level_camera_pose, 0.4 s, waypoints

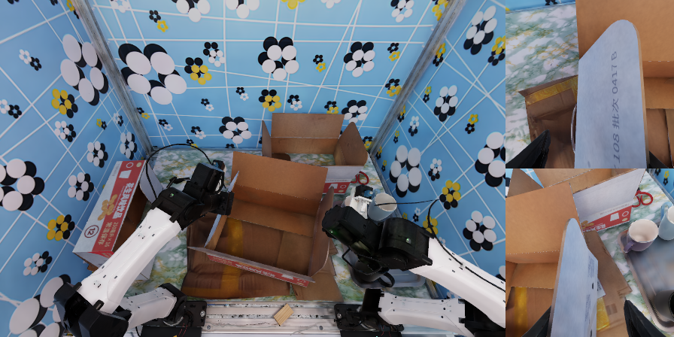R 246 592 318, 2 67 75, 95 22 -23, 60. L -97 631 407, 22 78 59, 96 -7 -27, 69. Camera 886, 1 76 64, 100 -1 0
R561648329502567575595522477060 L476658352522578559596493473069

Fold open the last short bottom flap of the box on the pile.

R565649329498565576594527479060 L464654356543567561590469471058
